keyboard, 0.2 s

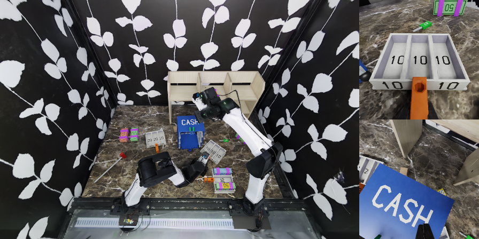R 109 618 538, -30 81 50, 86 0 51, 2. L 167 860 383, 60 40 69, 74 2 -67, 16. Camera 883, 1 77 64, 100 -1 0

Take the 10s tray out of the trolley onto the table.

L> a1 f5 x16
